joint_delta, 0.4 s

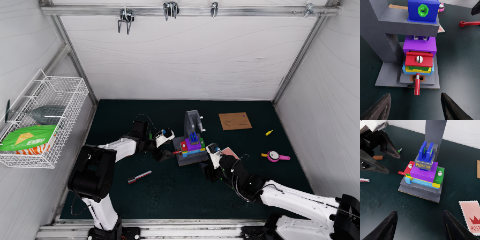R joints 48 66 30 3 15 10, 260 -74 138, 72 44 -53, 52 -86 -1, 65. L joints -14 102 56 -9 48 45, 356 92 90, 20 -81 -55, -97 -26 3, 77. Camera -121 56 877, 64 -1 -77, -1 -100 1

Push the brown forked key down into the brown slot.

R500500500500500500499 L531515649200341547491
